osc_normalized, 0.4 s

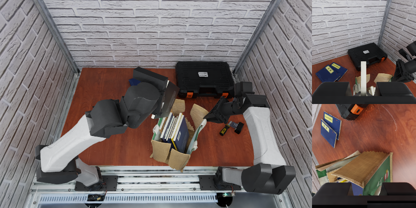R 244 -220 232, 34 45 -83, -47 -68 -56, 11. L 217 -1 434, 80 -48 -37, -49 -87 6, 9. Camera -118 25 928, 54 -1 -84, -1 -100 1

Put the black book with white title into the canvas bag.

[0.000, 0.000, 0.000, 0.000, 0.000, 0.000, 1.00, -0.532, -0.334, -0.021, -0.095, 0.031, -0.088, 1.00]
